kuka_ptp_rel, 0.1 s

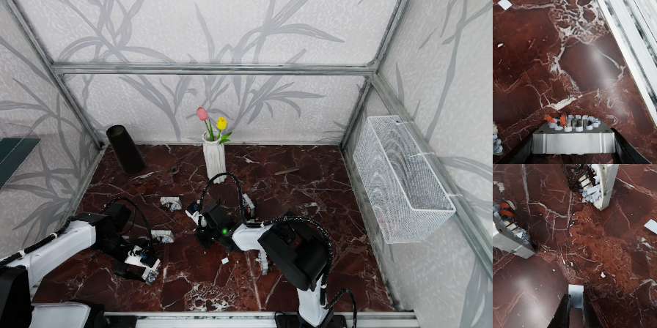R joints 47 108 53 11 -9 -1, 291 51 35, 35 63 -69, 80 -58 -12, 14. L joints -9 77 41 -59 32 103, 155 187 60, -19 -51 -84, -94 34 1, 67. Camera -102 -110 867, 64 -1 -76, 0 -100 1

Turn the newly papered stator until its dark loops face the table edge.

R: PTP_REL {A1 1.75, A2 -0.87, A3 -2.06, A4 2.64, A5 0.26, A6 3.35}
R: GRIP(12.8)
L: GRIP(26.6)
